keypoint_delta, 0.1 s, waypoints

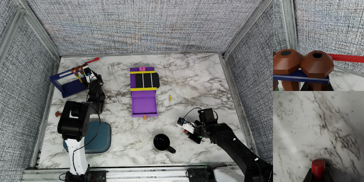R 278 900 186, -29 94 16, 49 0 87, 15. L -283 786 515, -46 -3 89, 89 -2 46, 19. Camera 914, 0 90 44, 100 0 0

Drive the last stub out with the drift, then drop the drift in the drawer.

R501500500506500513490500487 L486497494476508488511507505
